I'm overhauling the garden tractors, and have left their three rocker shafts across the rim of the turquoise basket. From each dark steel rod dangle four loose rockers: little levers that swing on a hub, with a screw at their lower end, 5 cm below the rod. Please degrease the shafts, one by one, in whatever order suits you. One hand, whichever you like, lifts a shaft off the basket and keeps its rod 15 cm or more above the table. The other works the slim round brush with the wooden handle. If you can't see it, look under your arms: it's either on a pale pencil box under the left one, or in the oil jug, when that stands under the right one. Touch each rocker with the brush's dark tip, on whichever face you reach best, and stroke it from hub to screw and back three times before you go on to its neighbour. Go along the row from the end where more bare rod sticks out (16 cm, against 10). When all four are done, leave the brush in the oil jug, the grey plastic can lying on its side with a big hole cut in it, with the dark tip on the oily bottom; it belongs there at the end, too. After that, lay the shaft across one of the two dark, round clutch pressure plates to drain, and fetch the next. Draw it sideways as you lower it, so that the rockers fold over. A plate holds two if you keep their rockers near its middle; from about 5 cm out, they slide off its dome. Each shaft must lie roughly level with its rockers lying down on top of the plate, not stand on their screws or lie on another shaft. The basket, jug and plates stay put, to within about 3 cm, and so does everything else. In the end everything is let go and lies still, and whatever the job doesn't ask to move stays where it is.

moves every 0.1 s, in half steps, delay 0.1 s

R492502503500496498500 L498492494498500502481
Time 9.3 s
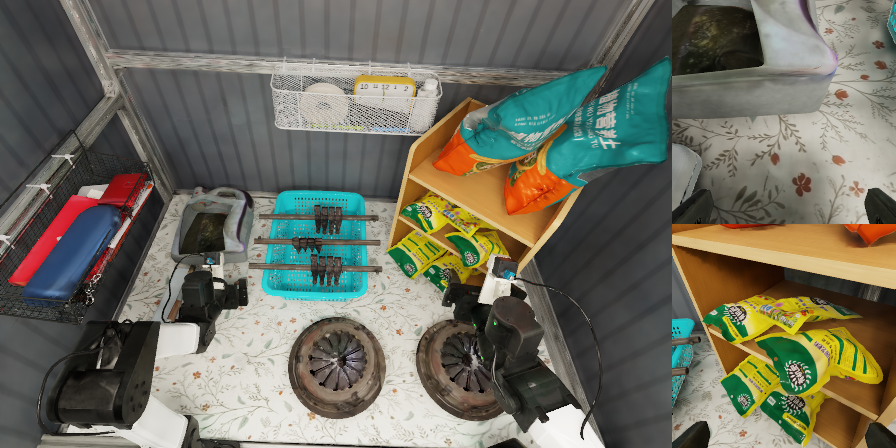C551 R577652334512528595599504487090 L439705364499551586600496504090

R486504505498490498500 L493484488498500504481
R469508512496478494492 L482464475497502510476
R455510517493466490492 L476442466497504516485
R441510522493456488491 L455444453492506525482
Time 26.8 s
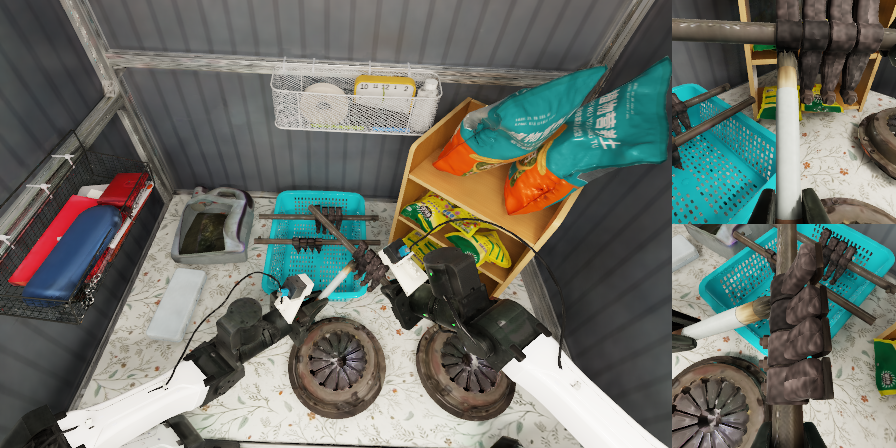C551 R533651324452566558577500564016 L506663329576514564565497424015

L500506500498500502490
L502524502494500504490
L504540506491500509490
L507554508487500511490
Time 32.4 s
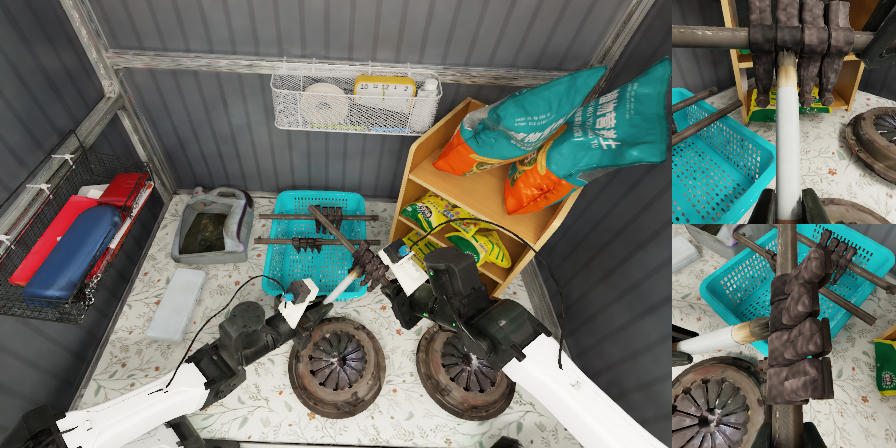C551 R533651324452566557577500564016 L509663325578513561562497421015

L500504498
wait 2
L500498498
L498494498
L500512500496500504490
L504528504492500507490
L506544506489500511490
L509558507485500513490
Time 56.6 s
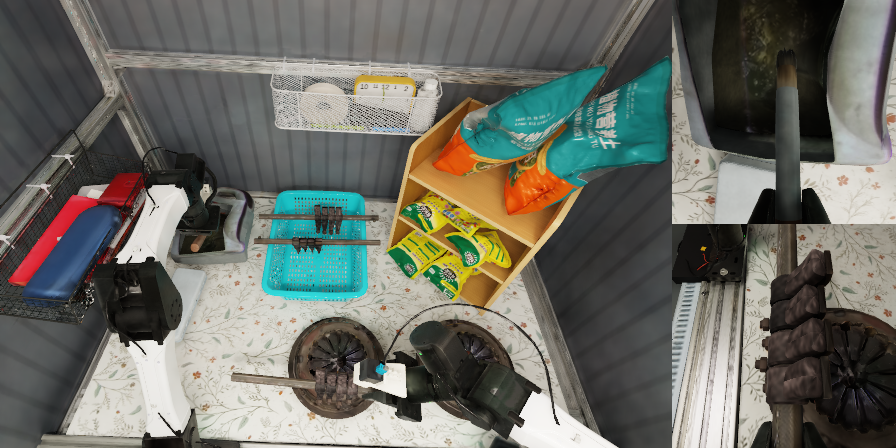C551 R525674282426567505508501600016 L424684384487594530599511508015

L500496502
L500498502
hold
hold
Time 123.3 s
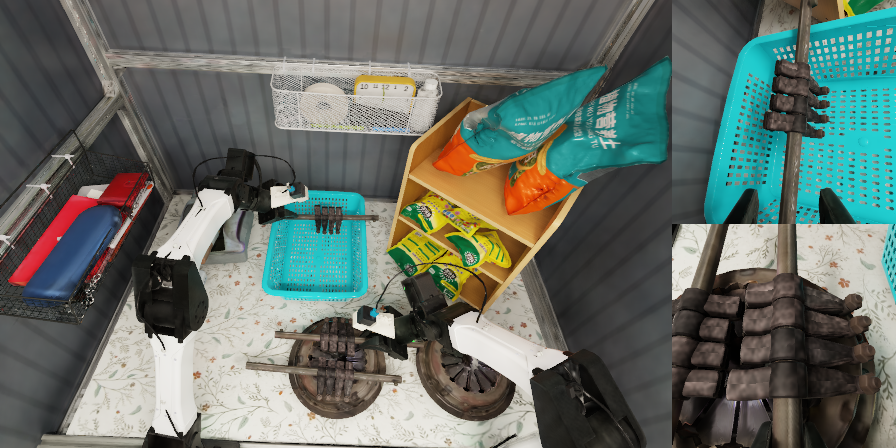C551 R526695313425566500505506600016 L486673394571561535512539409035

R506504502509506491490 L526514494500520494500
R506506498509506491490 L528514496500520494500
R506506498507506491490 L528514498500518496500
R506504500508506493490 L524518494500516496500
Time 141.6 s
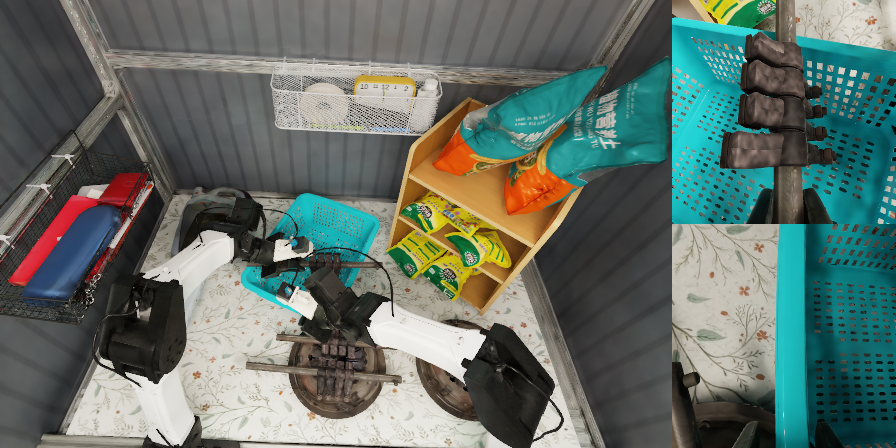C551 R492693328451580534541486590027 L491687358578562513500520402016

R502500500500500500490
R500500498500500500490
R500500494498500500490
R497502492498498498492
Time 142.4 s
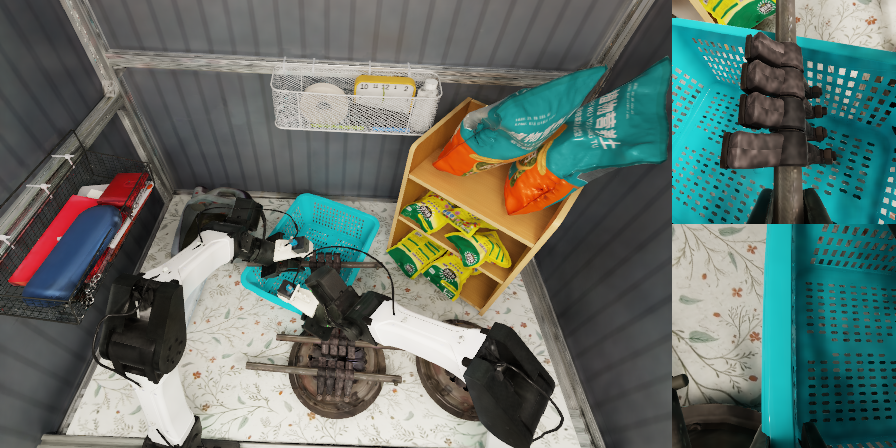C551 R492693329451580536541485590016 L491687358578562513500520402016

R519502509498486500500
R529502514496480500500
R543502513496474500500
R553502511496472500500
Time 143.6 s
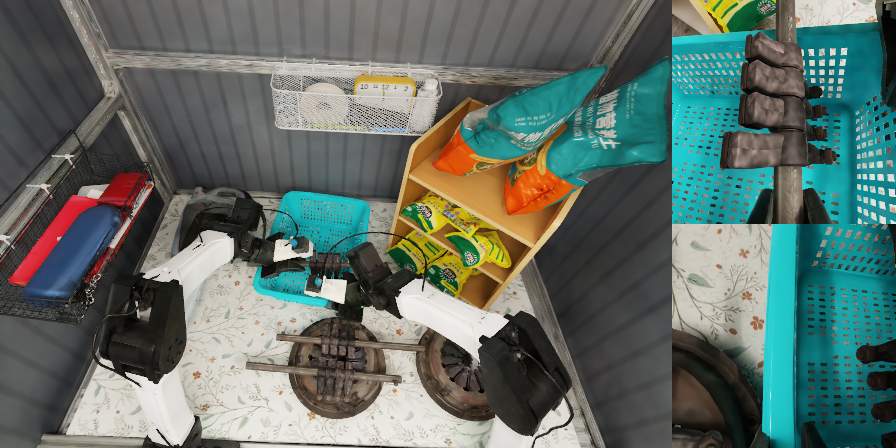C551 R507693336442579520512484598016 L491687358578562513500520402016

R524500502492486499500
R518500499492488499500
R516502499492488499500
R518502501492488499500
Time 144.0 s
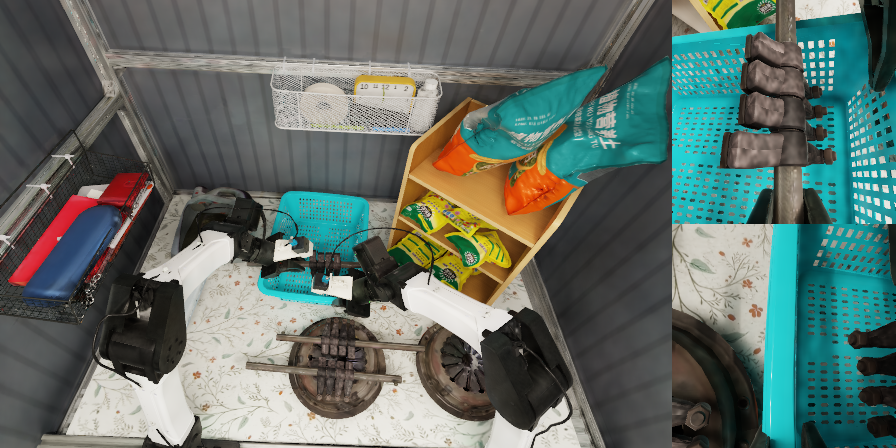C551 R510692338442579517507484599016 L491687358578562513500520402016

R516502501492490501500
R512500495492492501500
R509500491492494501500
R507500491492496499500
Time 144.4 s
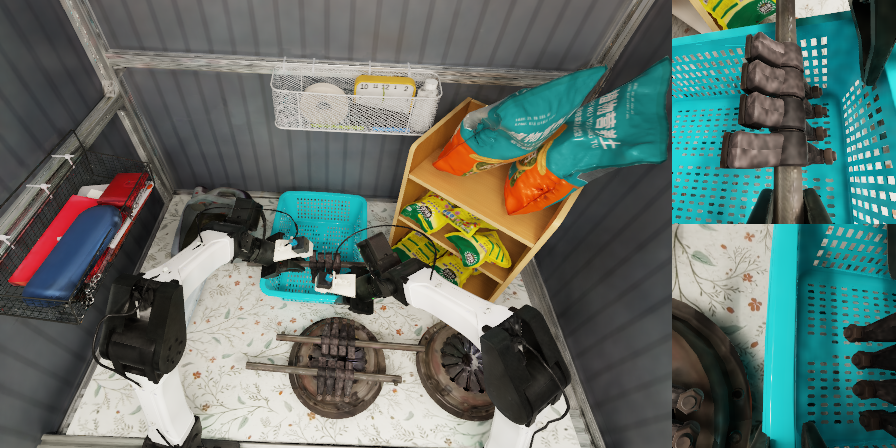C551 R511693339441579515504484599016 L491687358578562513500520402016

R508500493492498499500
R506500494492498501500
R504500494492498501500
R502502494494498500500
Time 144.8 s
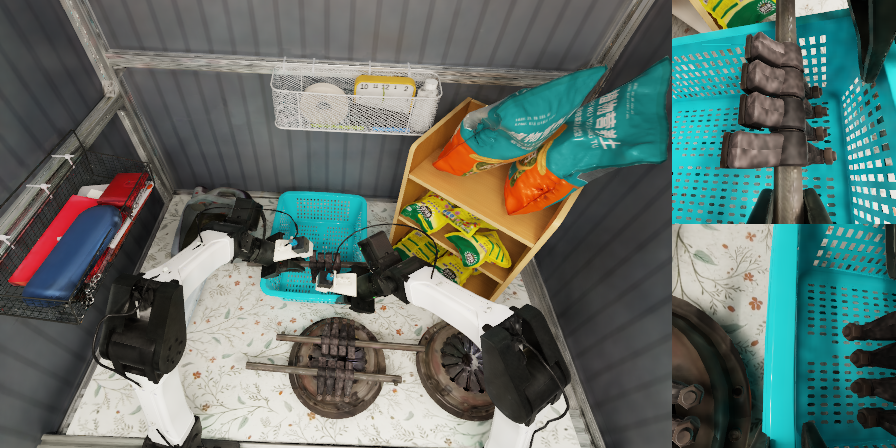C551 R512692339441579514503485599016 L491687358578562513500520402016

R502502494
R502504494
R502504494
R500504494
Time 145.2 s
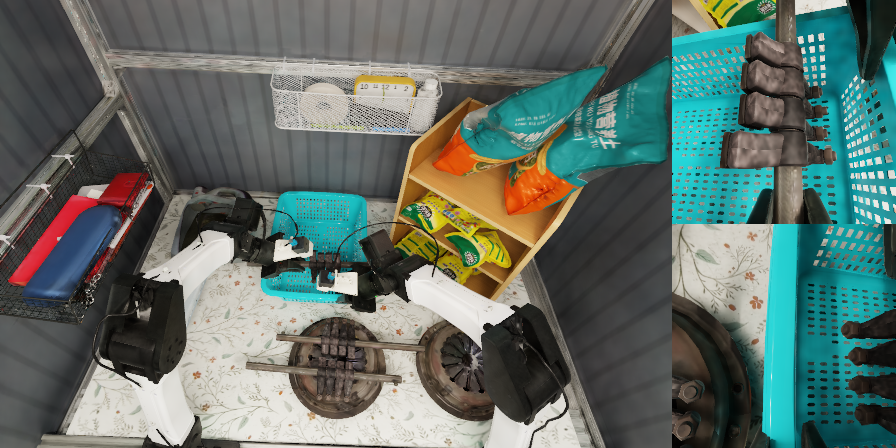C551 R512692339441580513502485599016 L491687358578562513500520402016

R500504494
R500504494
R500504494
R500504494 L500508500500500502490
R500504494 L500514500500500504490
R500504494 L498518500
R500504496 L496524500500498506490
R500504494 L496528502501498508490
R500504496 L496532502501496508490
R500504496 L498526502501498508490
R502504496 L500518502500498506490
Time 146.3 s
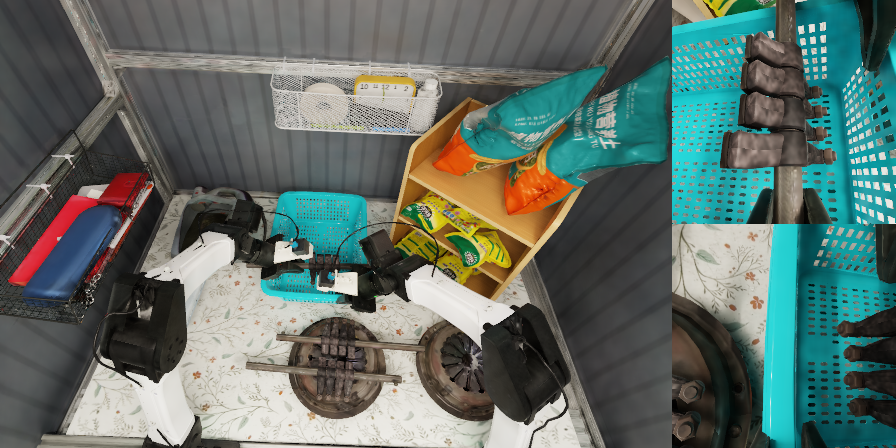C551 R512692339441579513502486599016 L490690358576563514501520402016

R502502496 L500512502
R502502496 L502510500
R502502496 L502508500
R502502496 L502508500
R502502496 L502508500
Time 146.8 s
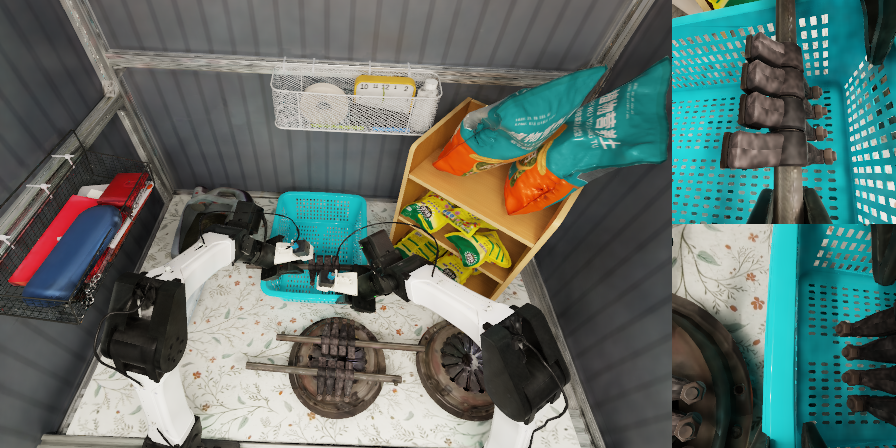C551 R512692339441579513502486599016 L491690358575564514501520402016

R502502496 L500508500
R502502498 L500508498
L498508498
L498508498
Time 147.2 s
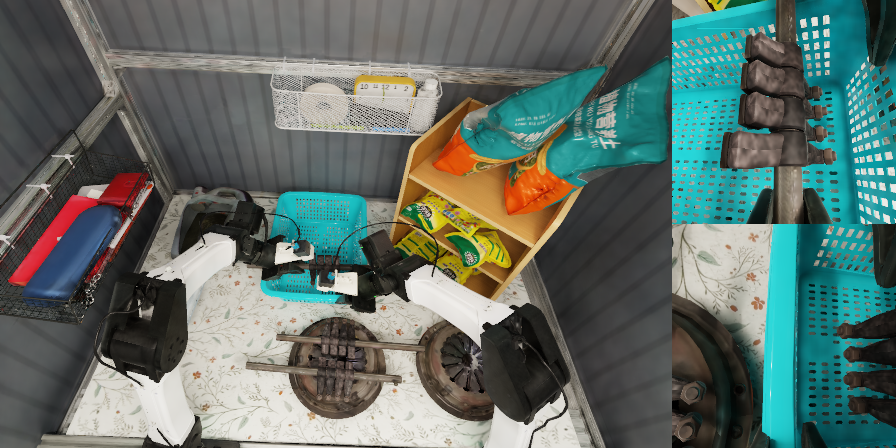C551 R512692339441579512502486599016 L491690358576564514501521402016

L498506498
L498506498
L498506498
L498506498
L498506498
L498506498
L498504500
L498504500
L498504500
L498504500
L498504500
R500500500500500500517 L498504500500500502520
R500500500500500500517 L498504500500500502520
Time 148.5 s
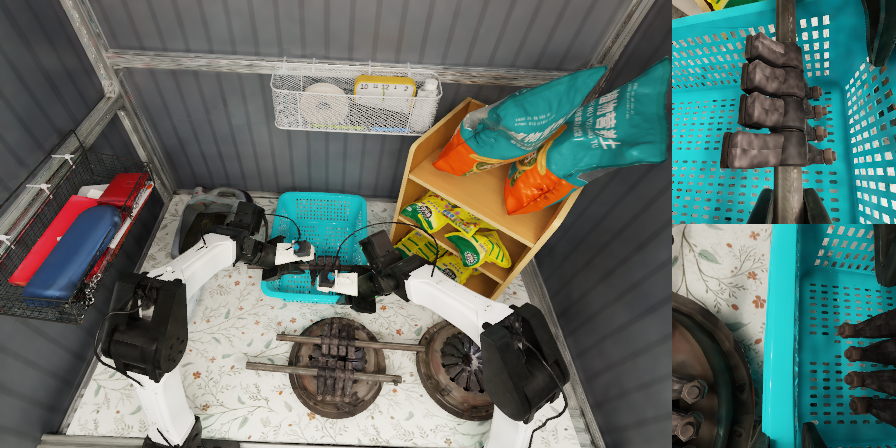C551 R512693338441580510503490599022 L491691358575564514501520402017

R499496508506500500511 L496504500500500500517
R497494518514498499500 L492506495
R499494520514498499500 L491508493
R499496520514498499500 L491508493
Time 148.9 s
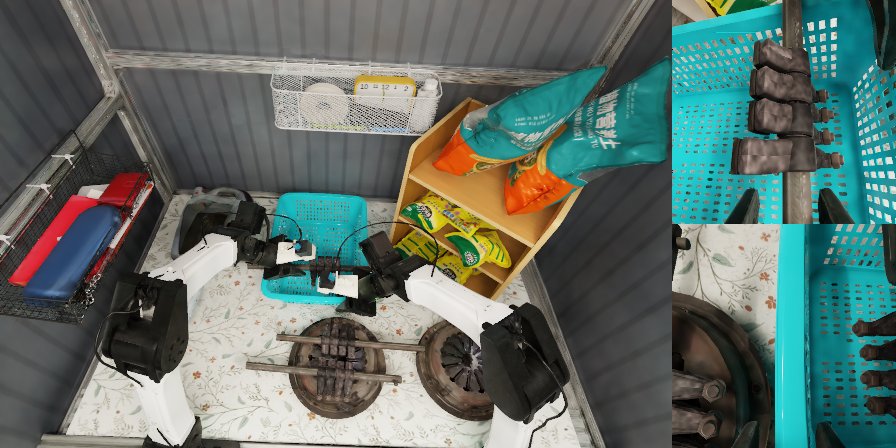C551 R512693336440580507504493600032 L492690359576563515501523403034

R499496518514498499500 L493496492498500502500
R499496516512500497500 L495484492502500500500
R499496516512500499500 L494454494508498499500
R497492516510502499500 L492424497514498499500
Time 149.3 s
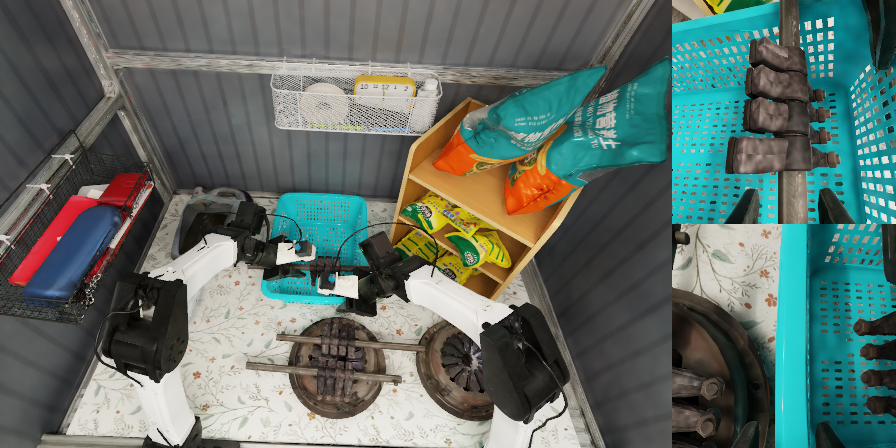C551 R513693337441581508502492600032 L492690358576564515501522402034

R497478514512502503500 L476406502506490500500
R495462514512502505500 L465400510496484502500
R495436510517500509500 L445422520486472507500
R495410508519500513500 L433452516479464509500
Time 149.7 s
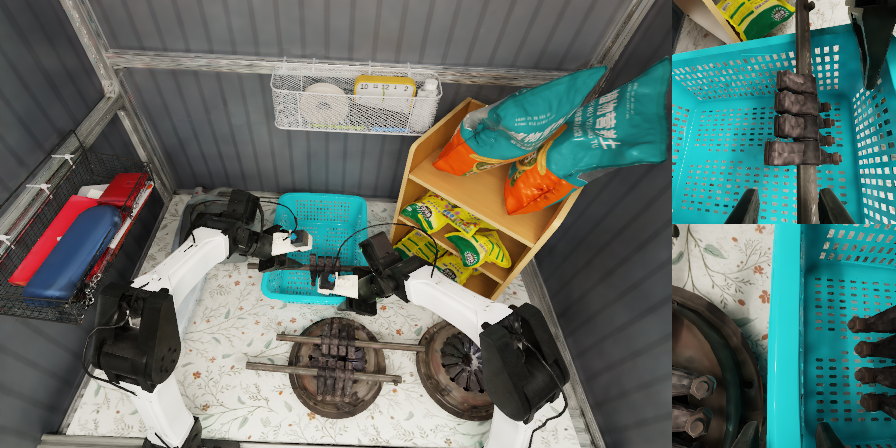C551 R513693338442581510503489599032 L489676361576562520506524403034

R501384508515500515500 L424484509475454512500
R508372505507498516500 L422498509477450512500
R515380515495498516500 L423496515481446513500
R521392519487496517500 L421498519485444513500
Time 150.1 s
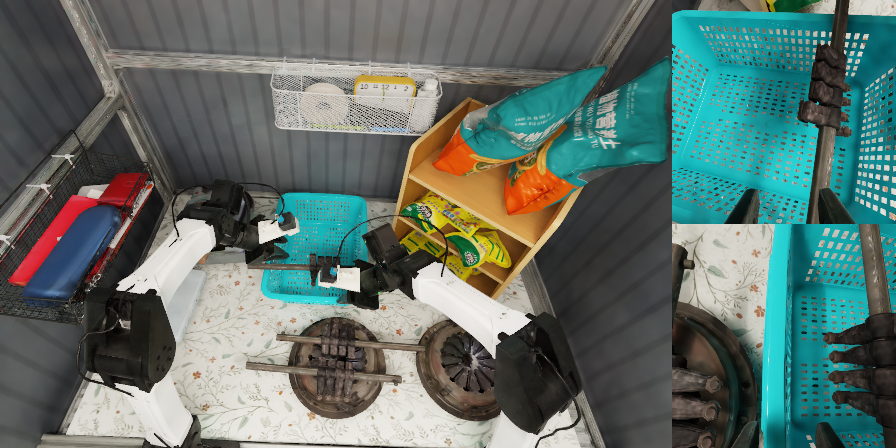C551 R513680339438577513502485599032 L479675364568568528526514404034

R526422536485498515506 L419504519485442513500
R523456549483496513506 L417506522485442513500
R518488553483494513505 L418504526487442513500
R516496555483494513500 L418500528489442513500
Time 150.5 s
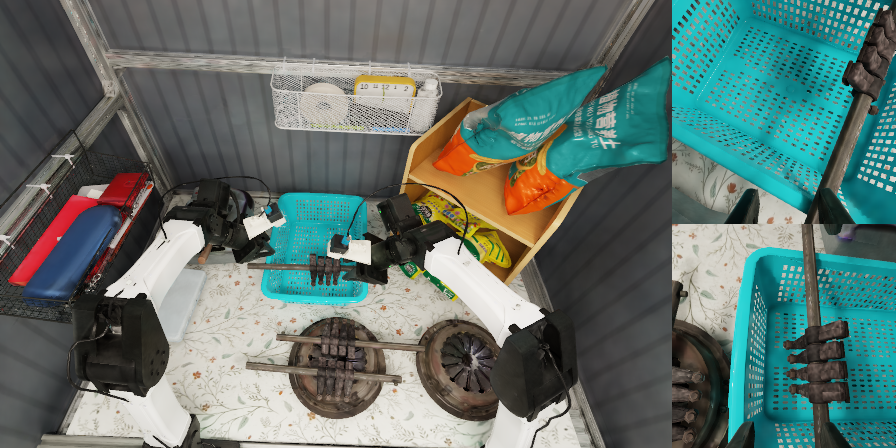C551 R516671349434574511504488599038 L469676367556574537549506413034

R511488541489494513500 L416498526489442513500
R506476530493494513500 L416494528491442513500
R501474510495494510500 L414492528491442515500
R500478500497496510500 L414490530491440515500
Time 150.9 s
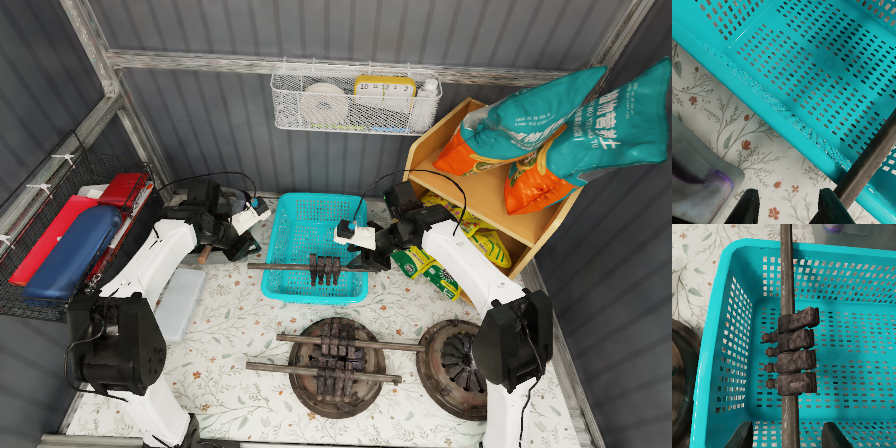C551 R518671356431572507502492600039 L459678371542580544569503428034

R500484498497498508500 L414494532489440515500
R502486498496500506500 L412502530487440513500
R504486500496500506500 L412514528483440513500
R504486500496500506500 L409520524481440513500
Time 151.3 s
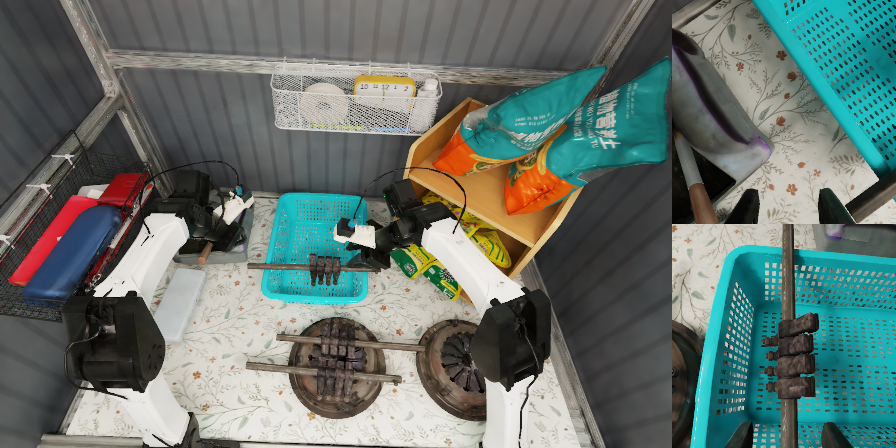C551 R518671355431572506502493600039 L448676377526583549586504449034

R502486500498500506500 L411520522481440515500
R500488502 L411516522483440515500
R498490502 L413524520483440515500
R498490502 L419532515485444515500
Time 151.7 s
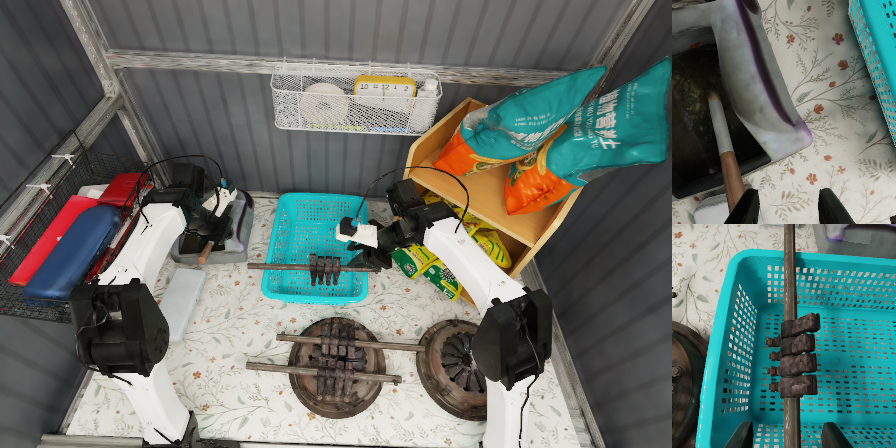C551 R518670355429570505502494600039 L437678381509588546596504472034

R500494502 L434532506487456513500
L446534504489464513500
L454530505493470511500
L458528509495472510500
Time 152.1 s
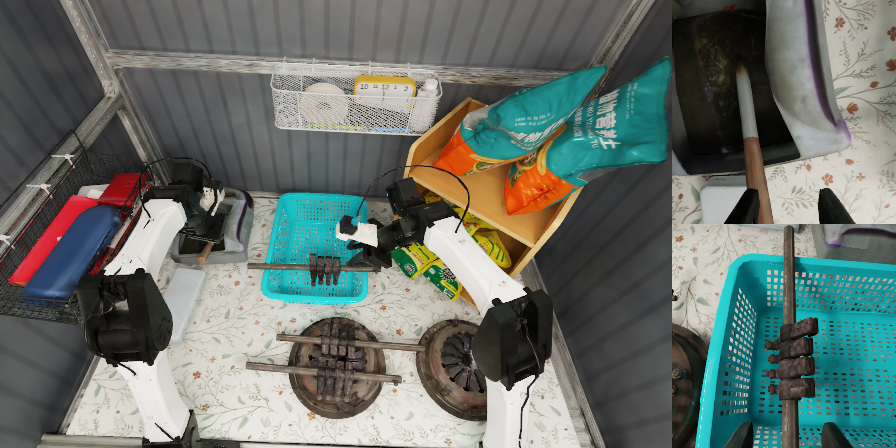C551 R518670355429570506502494600039 L431684382500591541599506489034

L460528509495474510500
L462526509497478510500
L467520510497482510500
L467516510499484510500
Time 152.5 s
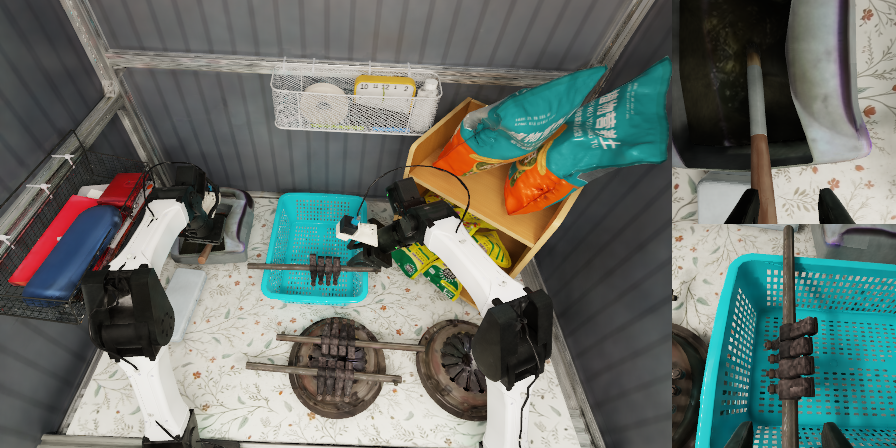C551 R518670355429570506502494600039 L429687382495592538600506497034

L467518510499484510500
L467520510499484510500
L469518510499484510500
L473514510501488510500
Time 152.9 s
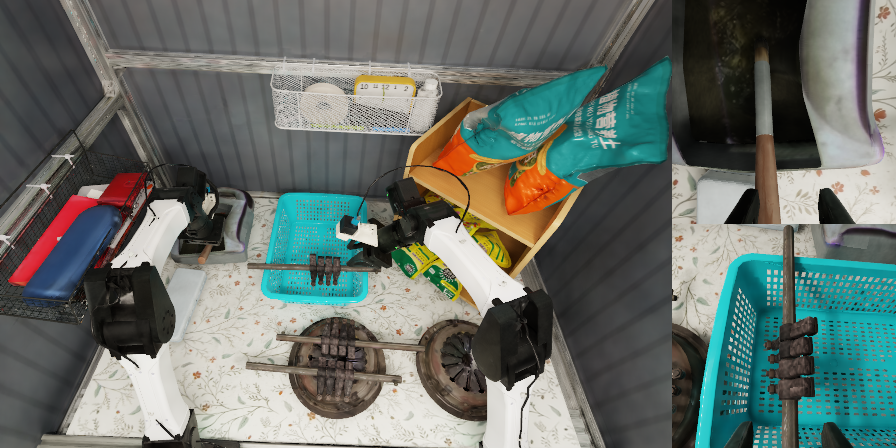C551 R518670355429570506502494600039 L427689383493593537600507501034

L475508510501490510500
L475506510501492510500
L477506510501494510500
L477506510501494508500
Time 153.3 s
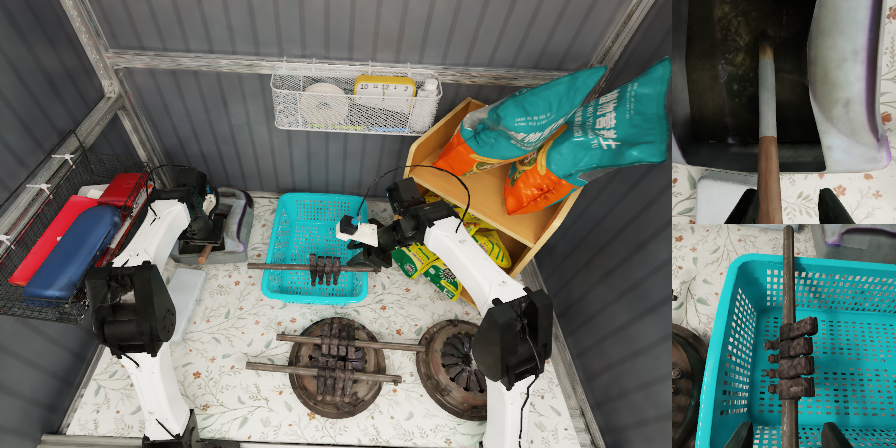C551 R518670355429570506502494600039 L427690383491593536600508503034

L480504507501494508500
L484500507502496506500
L492496505
L498496504
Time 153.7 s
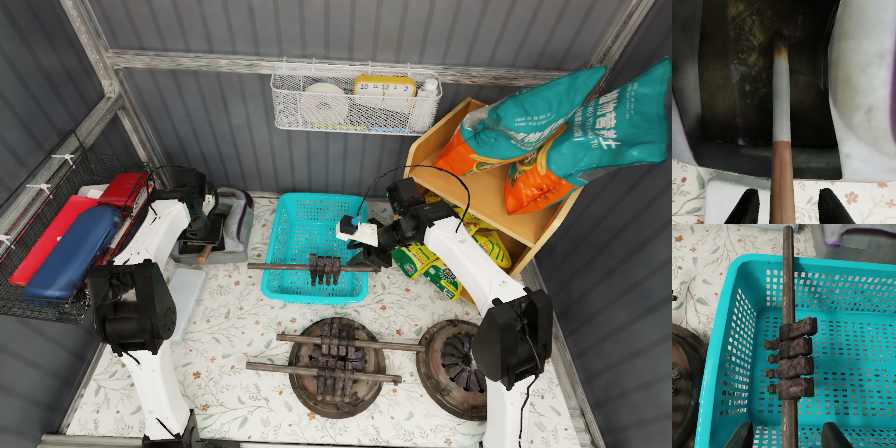C551 R518670355429570506502494600039 L424691384487592536599512505034

hold
hold
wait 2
R498522504500500500496 L498518506
R499546508 L493536513
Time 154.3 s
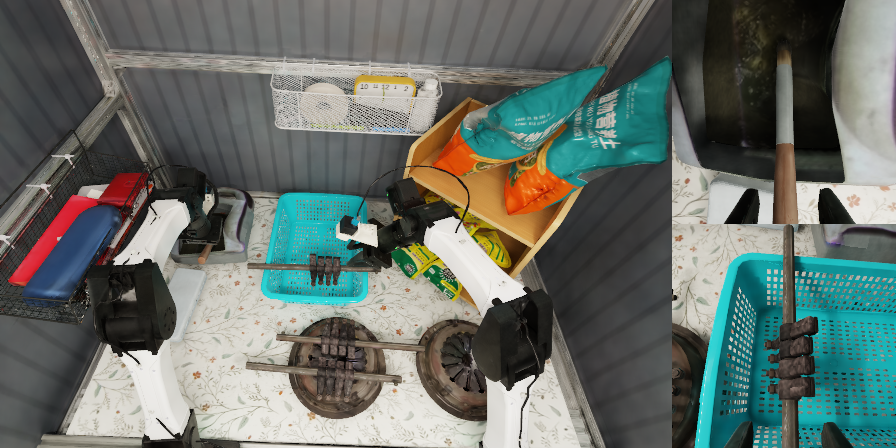C551 R518670355429570506502494600038 L424691384487592537599512506034

R499564510 L491552517498500498500
R497564514 L491562513
R495556516 L495560508
R493550518 L498550504
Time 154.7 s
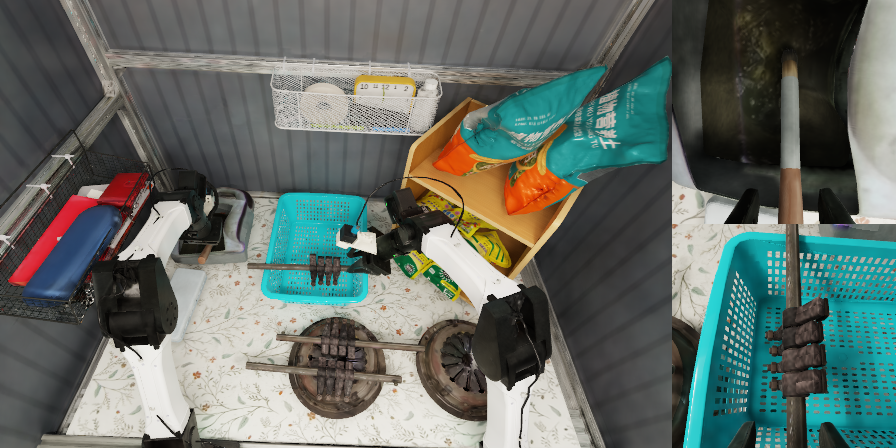C551 R518679355429570505502494600036 L422697388486592537599512507034

R493550515 L500542504
R495548514 L500536500
R495550510 L502534498
R497550508 L502534494494502498500
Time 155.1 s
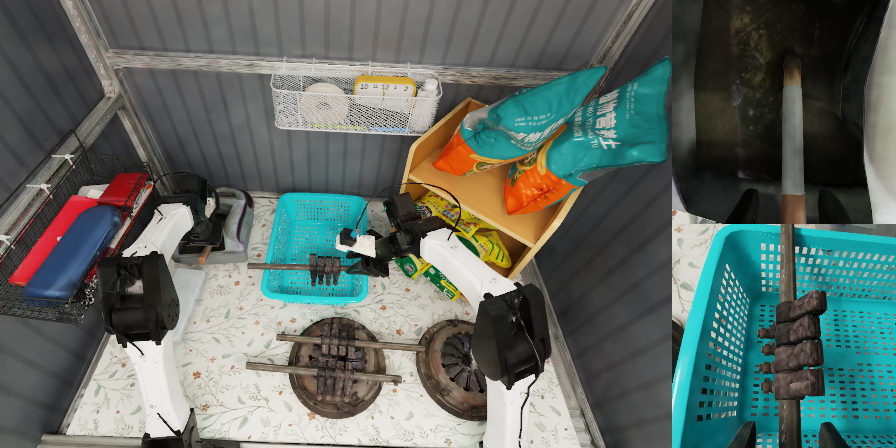C551 R518682357428569507502492600036 L421700390486591538599512508034

R496548506 L504534494494504498500
R496548506 L503534492494504496500
R496546506 L503534492494504498500
R498542504494498498500 L503530492494504496500
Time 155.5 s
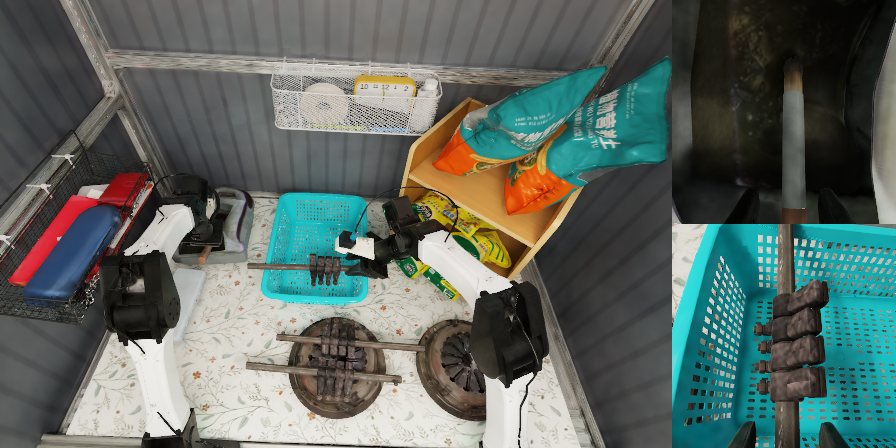C551 R518685357428569507502492600036 L420702390486591538599512508034

R498538502494498496500 L505528490494504496500
R498532502496498498500 L505526490494504496500
R498528502 L505522488494504498500
R498526502 L505522488494504498500
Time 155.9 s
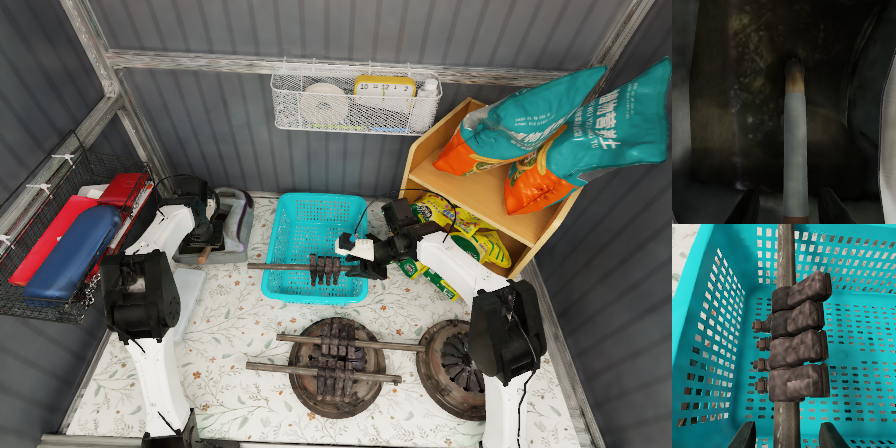C551 R518686358428569507502491600036 L420702391486591538599512508034

R498526500494498498500 L505522488494504498500
R498524500494498498500 L505518490494504498500
R498516500 L504512494
L504506496
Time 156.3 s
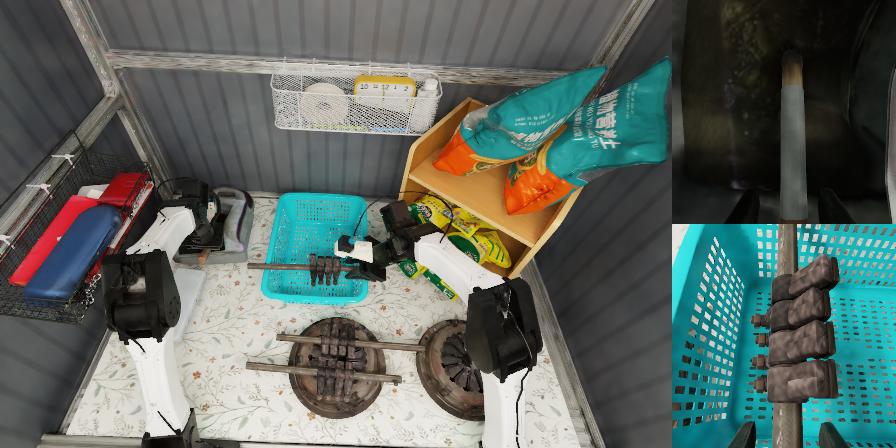C551 R518691358429570505501494600036 L421705389486592536599512506034

R498490500 L502502496
R498488500
R498488500
R498490500
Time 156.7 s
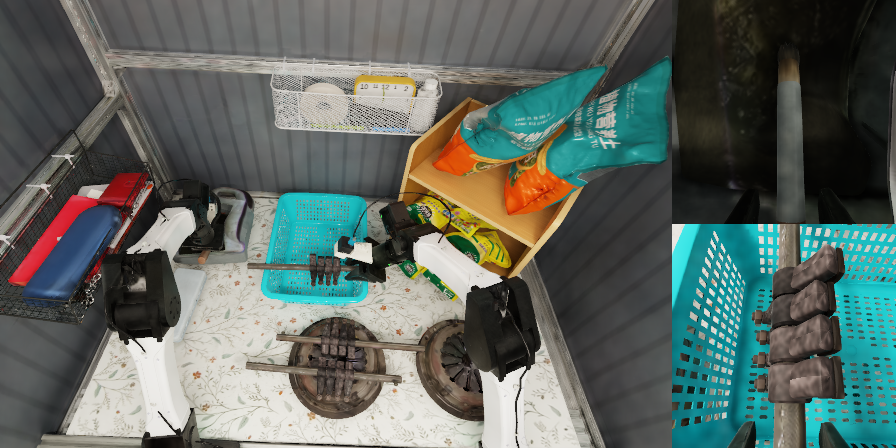C551 R518691358429570505501494600036 L421705389487592536599512506034

R498492500
R498494500
R498494500
R500496500
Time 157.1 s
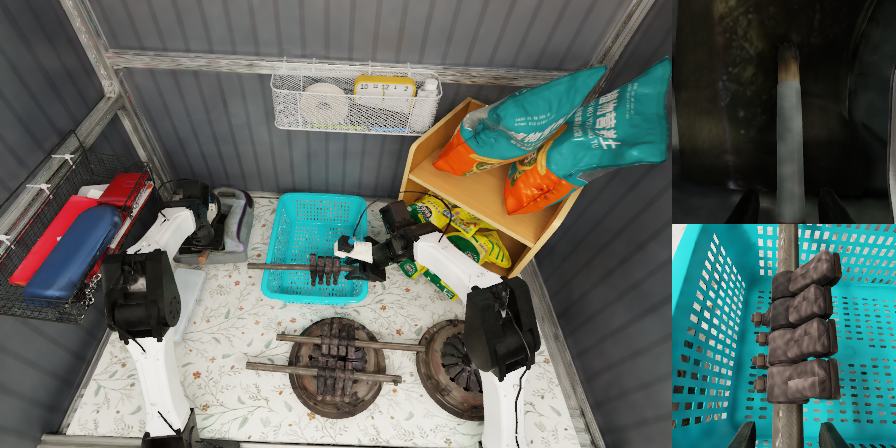C551 R518690358429570505501494600036 L421705389487592536599512506034

hold
hold
R500498500500500500464 L500498500500498500465
R500498500500500500464 L500498500500498500465
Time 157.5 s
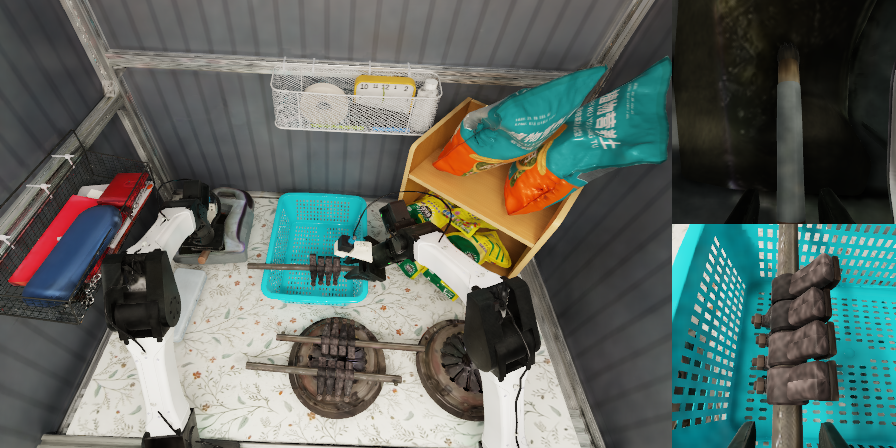C551 R517690358429570504501494600015 L421705389487592536599512506014

R500498500500500500486 L500498500500500500486
R500498500500500500485 L500498500500500500486
R500498500500500500485 L500498500500500500486
R500486500504500500490 L502488498
R500476502506500502490 L502478496
R496444504514500505490 L503450488504502498490
R494412506522500507490 L505420480506504496490
R488376497531498510490 L510382465512510493490
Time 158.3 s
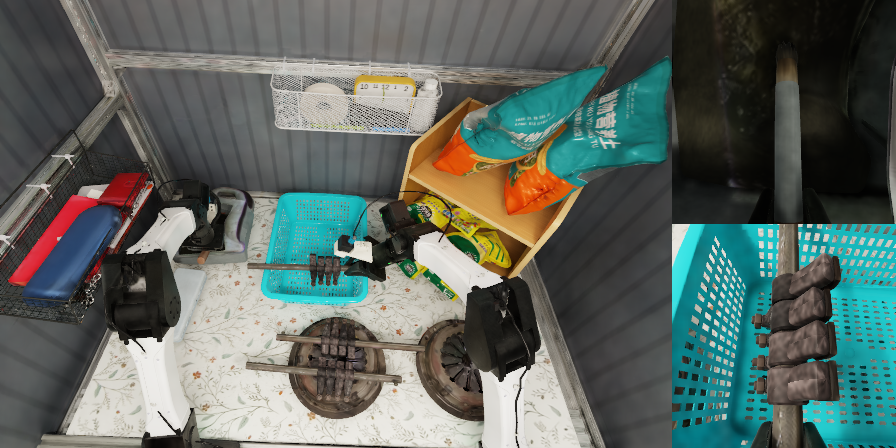C551 R518690358429570505501494600016 L421704387488593534599511505014

R479342489539496513490 L511350461521514491490
R478350493537496518490 L508376471522512493490
R471342482536498524490 L521400456523516490490
R464342464532502528490 L538430443521522489490
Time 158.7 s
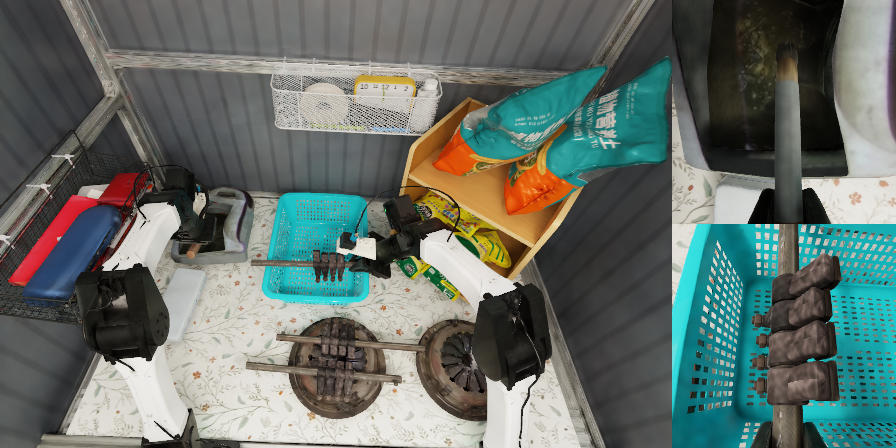C551 R520681357432573511503488599016 L423685383493589545600507502014

R464364468528502528490 L535458452515520489490
R472374472524510528490 L542450463525520490490
R481380483524518530490 L546452467533522488490
R491388485522524529490 L553462454533524488490
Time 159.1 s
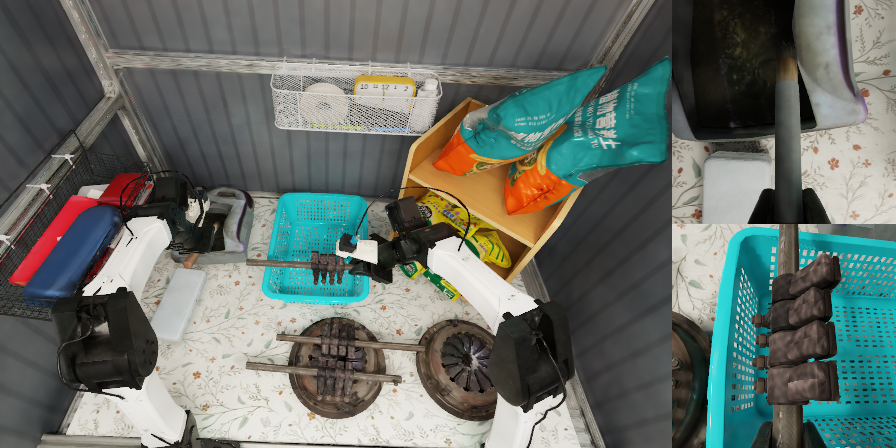C551 R520676348433573514509489599016 L428683371502588548600501493014

R495384484522528529490 L559454456537526487490
R491378489524530530490 L564450462541526487490
R487376491526530530490 L564452464541526485490
R487374493526530530490 L570454461541528485490
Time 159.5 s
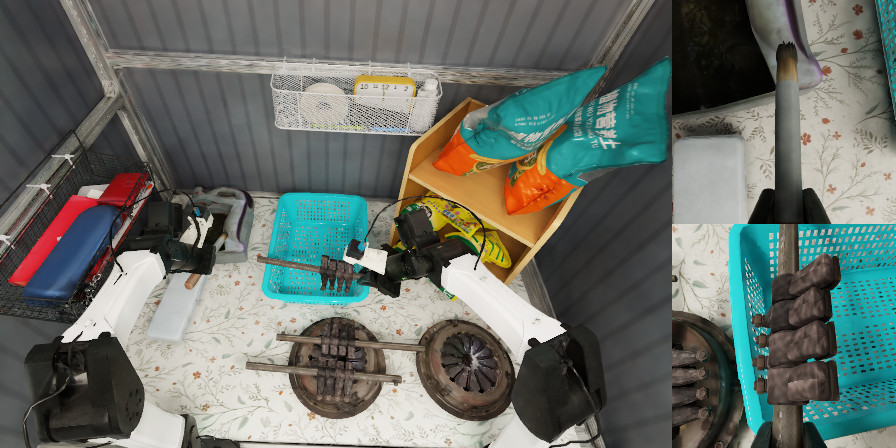C551 R525673341437575521525494597016 L436680359513582556599495484014

R490378495526532530490 L569456459541528485490
R492382497528532530490 L569458459539528485490
R494384496528534530490 L569456457539528485490
R494382498528534530490 L571454457541528483490
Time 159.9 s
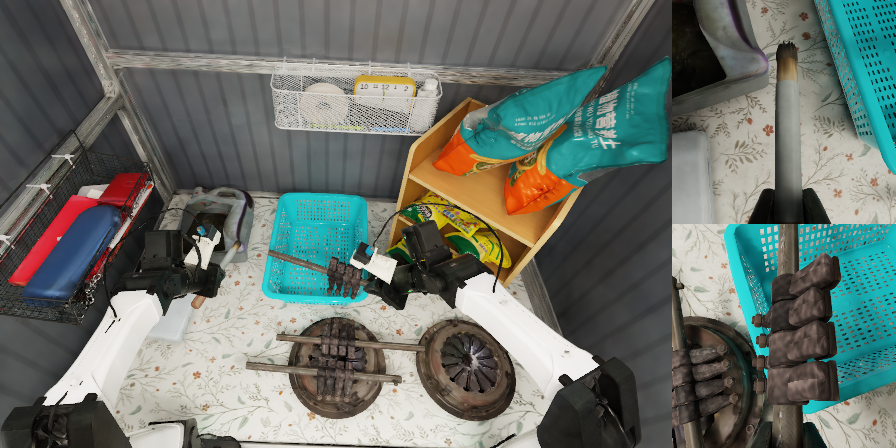C551 R528670334442576528541497591016 L445678349525572564596491473014

R492380503530534530490 L569458455539528483490
R494380502530536530490 L573458455539528483490
R498384500528536530490 L577458457539528483490
R500390498526536528490 L577460459537526484490
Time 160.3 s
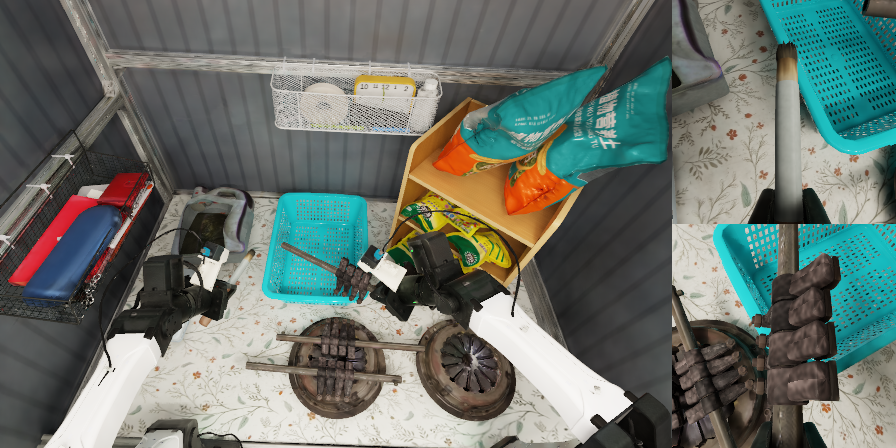C551 R531666328447577536556499583016 L455676339538561570591489460014

R502392500526536528490 L582462464537526484490
R502394502528536526490 L584462470537524482490
R502396504528536526490 L588464472535522482490
R497398512530530526490 L586462472537520480490
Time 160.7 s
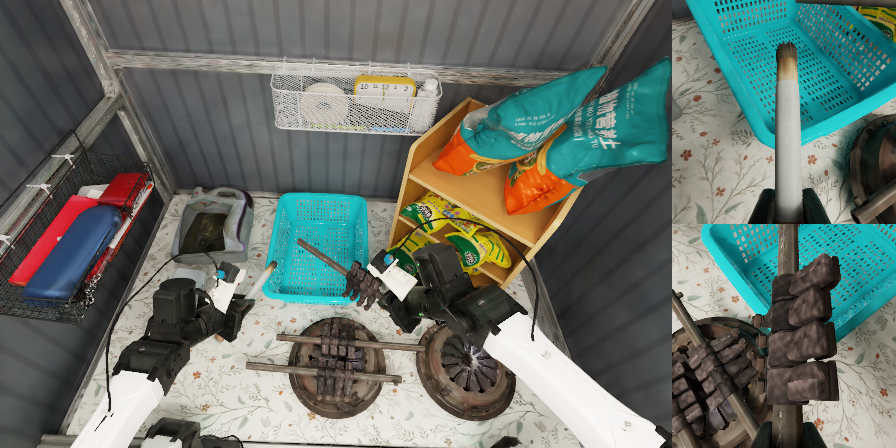C551 R534663322454578541568502573016 L469675330552549570583489445014

R493402520532526526490 L583458476537516480490
R490404527534522526490 L579456479539514479490
R484406533536516526490 L579454483539512479490
R480406535538510526490 L573452489539510477490
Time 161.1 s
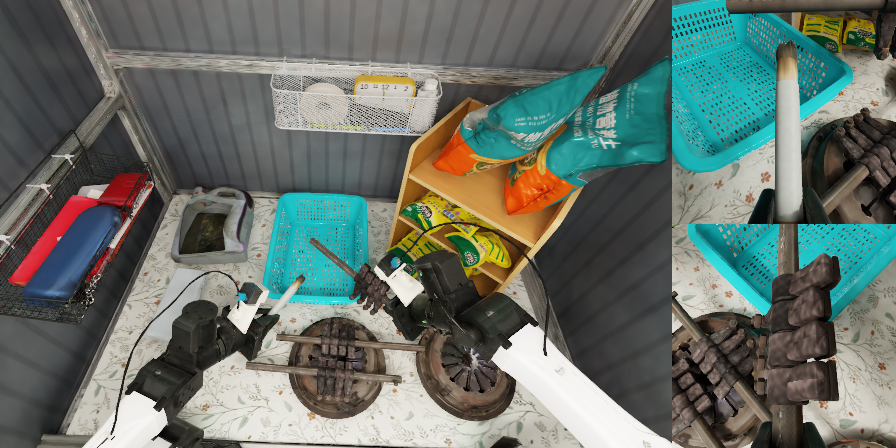C551 R536662319458580543574503567016 L483675322565538566574491433014

R477406540540508527490 L564448496537508478490
R475404540542506527490 L544446505531502480490
R475404540542506527490 L537446514529500480490
R475402542542504527490 L533452518525500482490
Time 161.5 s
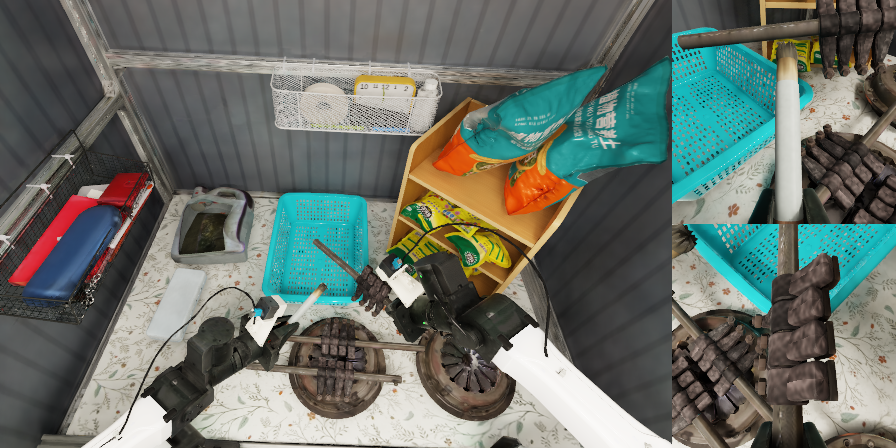C551 R537662319459580543576503565016 L492672319571527565569494428014

R473406542542504525490 L531460518523502484490
R471418546538502524490 L529460514521502485490
R469432548534502522490 L527458512521502485490
R471444546527502518490 L523454509521502485490
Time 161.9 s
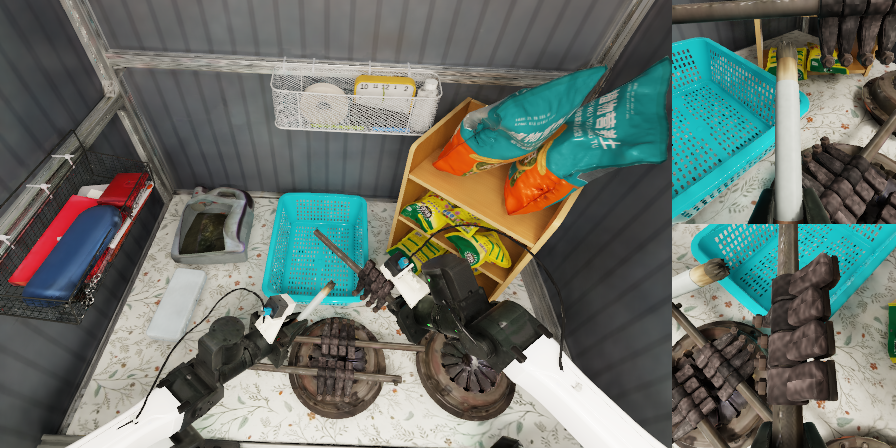C551 R536657319456575549576502565016 L497673321572524564567495426014

R475450542525502516490 L519458511519502487490
R478456536521500515490 L517462513517502487490
R480460529519500513490 L519464515515502489490
R484466525515500511490 L515464511515502489490
